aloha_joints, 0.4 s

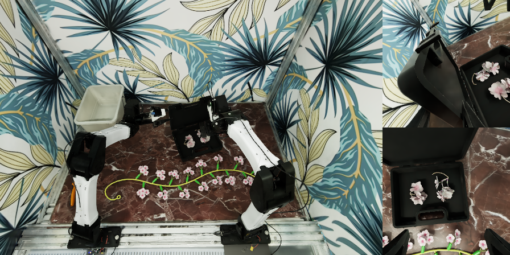R joints 16 95 87 -51 2 3, 404 -190 193, 49 11 -87, 22 -97 0, 93. L joints -16 127 87 24 55 45, 513 17 167, 31 -94 -16, -84 -19 -52, 40. Camera -99 -74 880, 60 -2 -80, -2 -100 1
[-0.278, 2.208, 1.522, 0.424, 0.952, 0.782, 0.42, 0.287, 1.655, 1.512, -0.889, 0.040, 0.054, 0.99]

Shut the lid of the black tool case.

[-0.309, 2.178, 1.363, 0.551, 0.833, 0.992, 0.41, 0.287, 1.655, 1.512, -0.889, 0.040, 0.054, 1.00]
